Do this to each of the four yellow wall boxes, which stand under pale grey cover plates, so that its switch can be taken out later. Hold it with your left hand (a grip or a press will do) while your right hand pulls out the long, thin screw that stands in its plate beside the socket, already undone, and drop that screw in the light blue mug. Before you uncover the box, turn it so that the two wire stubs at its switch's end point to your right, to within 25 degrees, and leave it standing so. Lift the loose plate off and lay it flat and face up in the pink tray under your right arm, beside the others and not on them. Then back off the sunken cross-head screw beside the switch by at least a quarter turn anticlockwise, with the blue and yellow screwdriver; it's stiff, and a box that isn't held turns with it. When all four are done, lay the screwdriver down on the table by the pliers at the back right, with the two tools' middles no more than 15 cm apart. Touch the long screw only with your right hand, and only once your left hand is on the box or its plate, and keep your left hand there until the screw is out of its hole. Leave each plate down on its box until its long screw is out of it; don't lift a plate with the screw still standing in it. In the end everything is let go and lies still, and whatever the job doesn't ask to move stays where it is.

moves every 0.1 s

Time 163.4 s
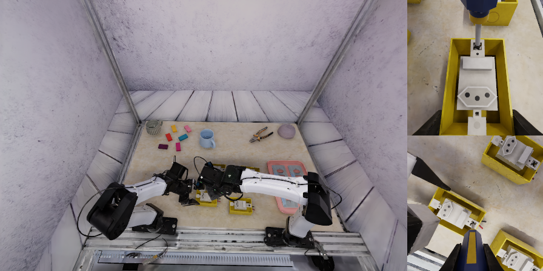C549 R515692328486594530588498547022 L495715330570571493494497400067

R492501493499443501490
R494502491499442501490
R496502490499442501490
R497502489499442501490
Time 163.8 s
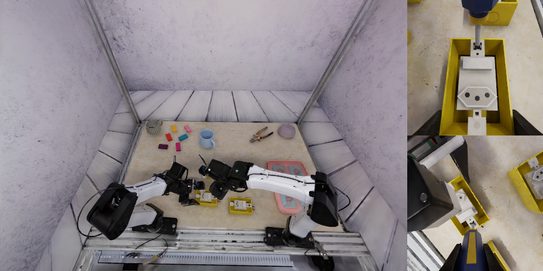C549 R514692329474595519555499583022 L495715330570571493494497400067

R499502488499442501490
R501503488498442501490
R502503488498442500490
R503503488498443499490
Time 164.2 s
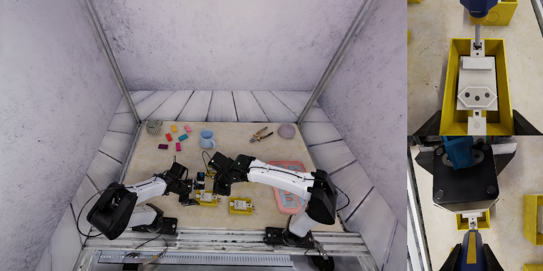C549 R514692329468595503508500600022 L495715330570571493494497400067

R504503488498443499490
R504502490499447500490
R504502492499450500490
R503502495499463500490
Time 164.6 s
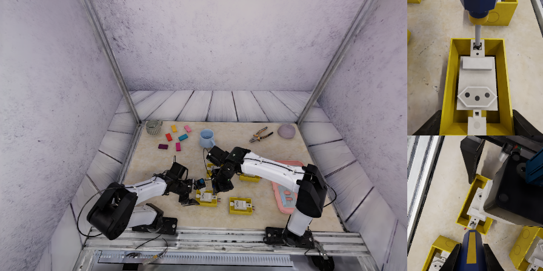C549 R514692330470595488463501593023 L495715330570571493494497400067

R501502498499475500490
R501502498500485500490
R501502498500491500490
R500501499500500500490
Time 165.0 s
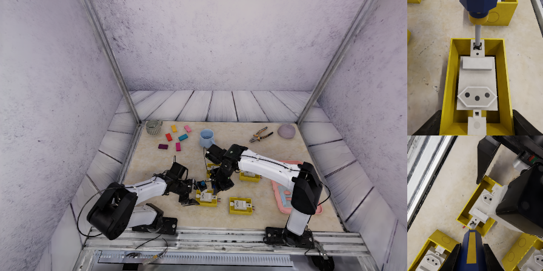C549 R514692330472595484451501587023 L495715330570571493494497400067

R499500501499507500490
R500500500499508500490
R501499499500507500490
R501499498500504500490
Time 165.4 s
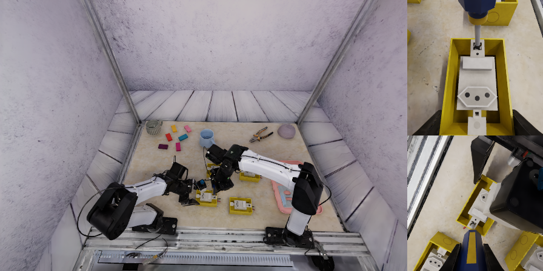C549 R514692330471595485458502591023 L495715330570571493494497400067

hold
R504492498500501499490
R507485496499501498490
R504478497500500499490
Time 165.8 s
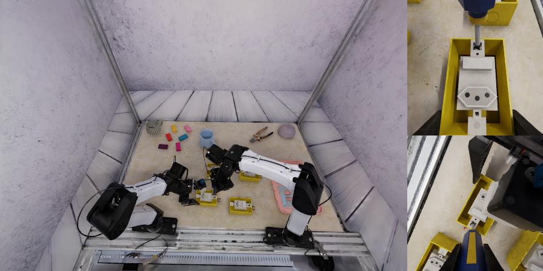C549 R514691330471595485459502591023 L495715330570571493494497400067

R500471500502500501490
R500474500
R501481499
R502487497
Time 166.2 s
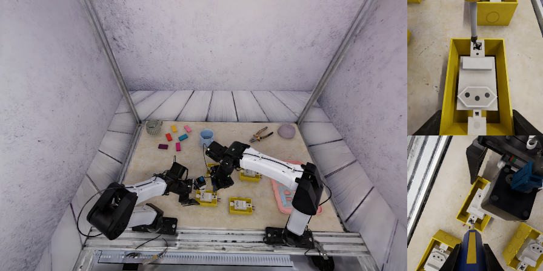C549 R514687331471595486460501592023 L495715330570571493494497400067

R502488497
R500488498
R500488498
R499489499
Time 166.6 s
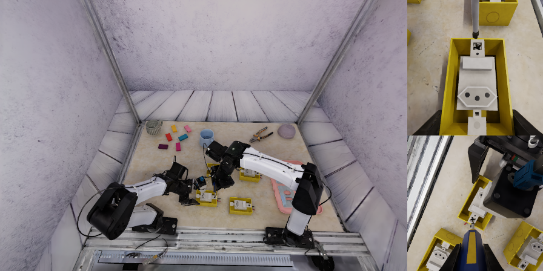C549 R514686330472595486460502592023 L495715330570571493494497400067

R499491499
R500493498
R500495498
R500496499
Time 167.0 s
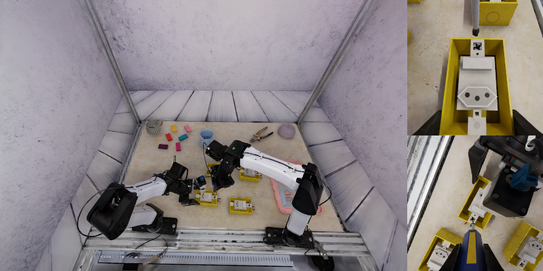C549 R514685330472595486460502592023 L495715330570571493494497400067

R500496499
R500497500
R500498500
hold
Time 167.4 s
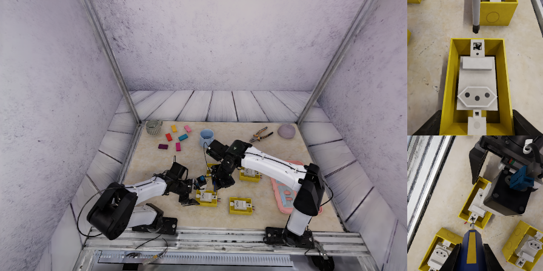C549 R514684330471595487460501592023 L495715330570571493494497400067

hold
hold
hold
R500499503499512500490 L500500499500500500523
R501498506499525500490 L500500500500500500523
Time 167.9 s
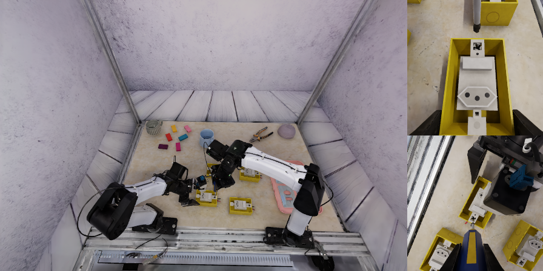C549 R514684330470595487463501593023 L495715330570571493494497400080

R508491505500539500490 L500500500500500500518
R516486504501549500490
R528488501501555500490 L495492496498500501500
R537493500501558499490 L490483492495500502500
